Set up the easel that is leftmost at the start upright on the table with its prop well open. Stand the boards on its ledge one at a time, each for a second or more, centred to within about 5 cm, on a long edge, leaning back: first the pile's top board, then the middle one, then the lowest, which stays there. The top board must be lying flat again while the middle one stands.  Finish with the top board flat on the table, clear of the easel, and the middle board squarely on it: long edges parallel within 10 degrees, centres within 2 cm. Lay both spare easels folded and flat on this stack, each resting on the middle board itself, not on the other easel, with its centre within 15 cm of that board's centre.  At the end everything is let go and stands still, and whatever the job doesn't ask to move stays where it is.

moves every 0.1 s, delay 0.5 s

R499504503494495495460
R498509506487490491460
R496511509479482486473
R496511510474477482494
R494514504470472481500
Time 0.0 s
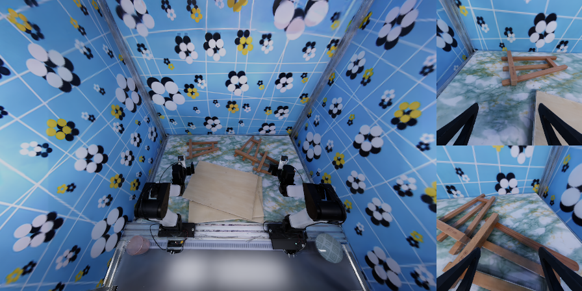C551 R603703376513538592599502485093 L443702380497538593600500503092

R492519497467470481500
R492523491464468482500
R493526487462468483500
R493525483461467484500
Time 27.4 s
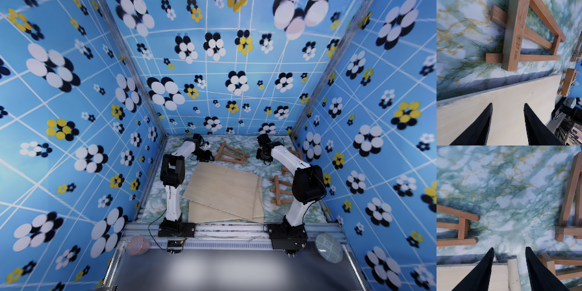C551 R576697385515591538594498467050 L485709386557582500580444481047

R488528500494506493500 L479486484498494479500
R503523495494505492500 L492482494501496484500
R511518494495505492500 L501481500503497488500
R515514494495504492500 L504482505503498492500
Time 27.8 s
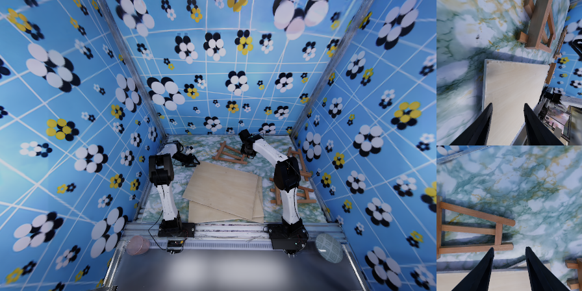C551 R553699397514592537594500465050 L461710378574568497567426494047

R515512495495503492500 L504482506503497493500
R514513495495502492500 L503483507503497494500
R514513495495502492500 L503484507502497494500
R513512495496502493500 L502485507502497495500
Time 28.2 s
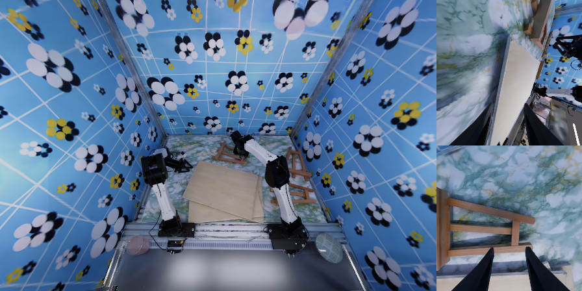C551 R544704398513592536593501463050 L452711372583556497556417502047

R510509496497502495500 L501488507502498497500
R507504498498501497500 L500491506502499499500
R504501499 L500495503
L499498501
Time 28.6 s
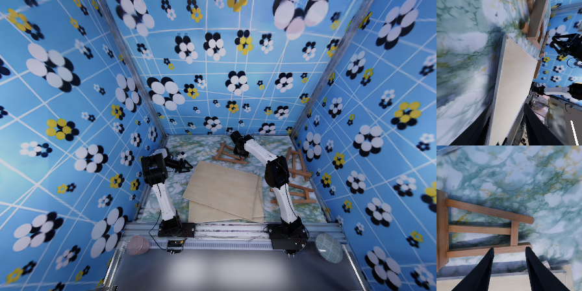C551 R545704398515592535592499462050 L453710371585553497553415502047

hold
hold
hold
hold
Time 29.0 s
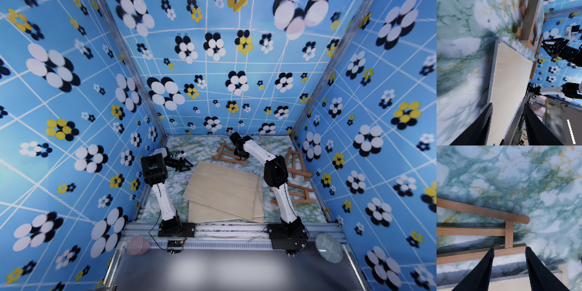C551 R547707397520593532592493461050 L453707373587550500550413502047

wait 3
R500511503500501500500
R501519505
R503526505500502500500
R504527505
R505524504500503500500
R505520505501503501500
R505517504
R505516502
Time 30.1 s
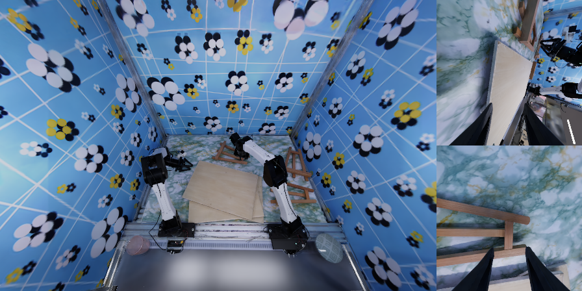C551 R547709397521593531592493461050 L453707373587550500550413502047

R504515502
R504516501
R505517501
R505515500
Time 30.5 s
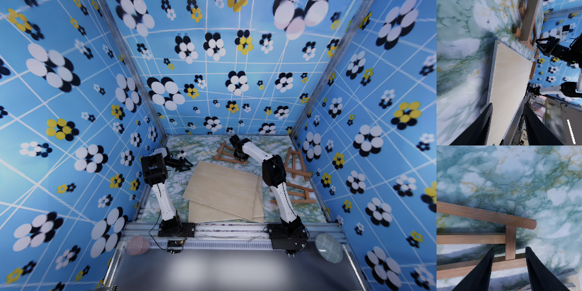C551 R547715398521593531591493460050 L453707373587550500550413502047

R505512500
R505509499
R505508498
R505508497
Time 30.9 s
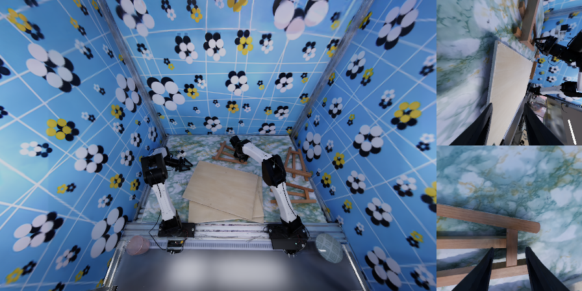C551 R547717399521592532591494460050 L453707373586551500551414501047

R505508497
R504506498
R502503500
hold
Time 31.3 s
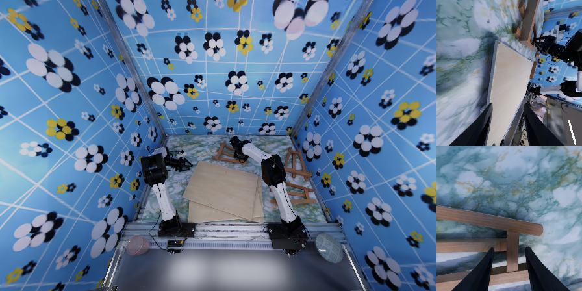C551 R547719400521592533591494459050 L453707373586551500551414501047

hold
hold
R500501499499500500460
R499501499499500500460
